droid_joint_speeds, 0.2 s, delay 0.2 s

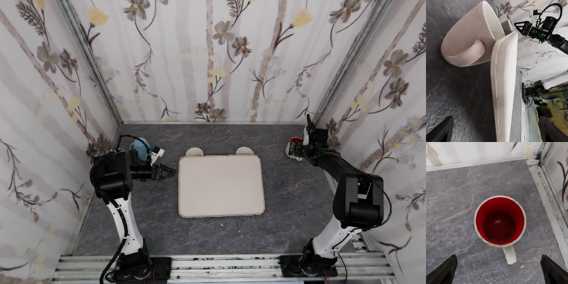R joints -9 100 66 -11 0 1, 470 -379 118, 69 -11 -72, -17 -99 -1, 94. L joints 14 126 79 -70 76 55, 357 229 86, 9 -97 -23, -41 -25 87, 94. Camera -130 70 900, 63 -3 -77, -2 -100 2

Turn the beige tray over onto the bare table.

[0.00, -0.01, -0.02, 0.01, 0.00, 0.00, 0.00, -0.01, 0.01, 0.01, -0.03, 0.01, 0.00, 0.00]
